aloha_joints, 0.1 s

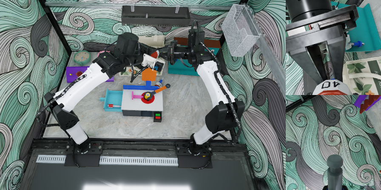R joints 13 91 92 -29 -57 94, 371 -81 390, 30 92 -25, -50 -7 -86, 15. L joints -47 95 107 -35 3 81, 334 -59 409, 59 -70 -39, -38 18 -91, 44. Camera -194 -12 931, 51 0 -86, 1 -100 1
[-0.814, 1.663, 1.869, -0.607, 0.052, 1.422, 0.46, 0.218, 1.589, 1.612, -0.505, -0.995, 1.640, 0.16]

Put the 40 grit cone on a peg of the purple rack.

[-0.836, 1.538, 1.612, -0.258, -0.025, 0.977, 0.00, 0.208, 1.593, 1.614, -0.497, -0.968, 1.647, 0.00]
